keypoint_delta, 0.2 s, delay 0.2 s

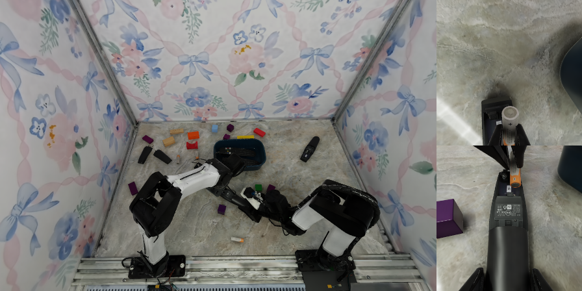R 89 865 345, -73 50 46, 53 0 85, 39. L -22 827 420, -10 93 36, 60 -23 77, 12. Camera 882, -2 80 61, 100 2 0

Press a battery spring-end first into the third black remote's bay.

R500500500521500534479500467 L499506500491502494505497512
